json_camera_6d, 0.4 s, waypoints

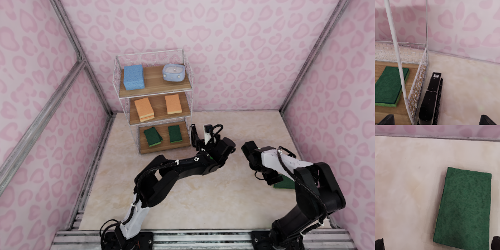R 422 218 877, 73 30 61, 16 80 -58, 92. L 83 53 907, -25 -55 80, 96 -23 14, 74. Camera 894, -1 -64 -77
{"right": {"position": [0.422, 0.218, 0.877], "rotation": [0.664, -0.523, -0.534, 0.157, 0.796, -0.585], "gripper": 0.092}, "left": {"position": [0.083, 0.053, 0.907], "rotation": [-0.104, -0.804, -0.585, 0.963, -0.228, 0.143], "gripper": 0.074}}

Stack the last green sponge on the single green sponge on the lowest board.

{"right": {"position": [0.438, 0.238, 0.870], "rotation": [0.640, -0.505, -0.579, 0.027, 0.768, -0.639], "gripper": 0.093}, "left": {"position": [0.089, 0.084, 0.954], "rotation": [-0.087, -0.803, -0.589, 0.942, -0.259, 0.214], "gripper": 0.072}}
